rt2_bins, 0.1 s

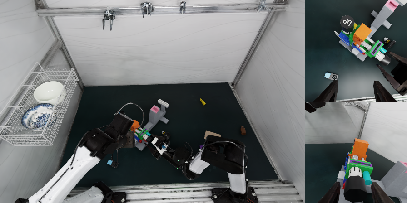R 243 84 124, 66 76 2, 73 -64 25, 49. L 210 192 223, 53 -11 -84, -5 -99 10, 59. Camera -129 82 875, 64 -2 -77, -4 -100 -1

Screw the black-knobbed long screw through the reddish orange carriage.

0 128 128 128 101 97 129 111 128 128 128 128 128 128 87
